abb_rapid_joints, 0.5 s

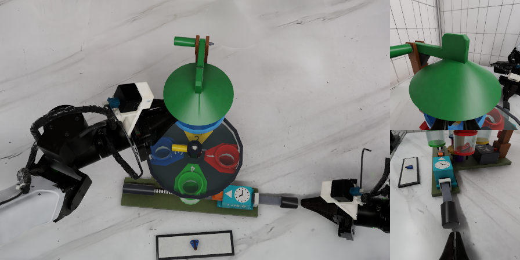R joints -22 97 25 -31 -66 -104, 198 -219 25, 25 88 -40, 96 -27 0, 0. L joints -25 87 31 56 39 0, 314 37 212, 42 -91 -1, -91 -42 0, 15. Camera -10 16 853, 41 -1 -91, -1 -100 1
T_ROB_R: MoveAbsJ [-22.5,97.0,25.3,-31.2,-65.8,-104.5], vmax, fine, tool0;
T_ROB_R: g_MoveTo 0.0;
T_ROB_L: MoveAbsJ [-25.2,87.3,31.2,55.8,39.5,-0.3], vmax, fine, tool0;
T_ROB_L: g_MoveTo 14.8;

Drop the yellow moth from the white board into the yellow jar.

T_ROB_L: MoveAbsJ [-25.7,88.4,31.3,57.6,39.1,-0.2], vmax, fine, tool0;
T_ROB_L: g_MoveTo 8.3;
